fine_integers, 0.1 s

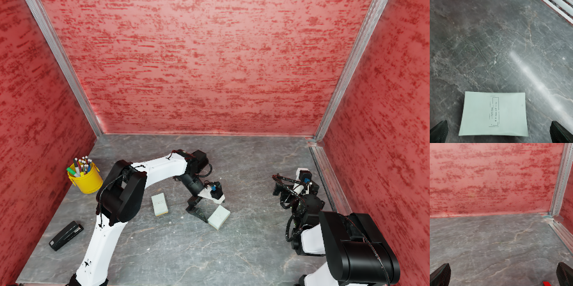R 369 -323 153, 100 -4 -6, -4 -100 -3, 95. L 287 -38 59, -44 -59 -68, -81 59 2, 96. Camera -117 -52 815, 71 1 -71, 2 -100 0
36904,-32260,15309,22794,-802,21448,9528,28710,-3845,5947,10822,-21000,4541,9600

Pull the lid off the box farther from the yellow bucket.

36905,-32260,15313,22793,-802,21449,9528,28659,-4031,6060,10775,-20933,4573,9600
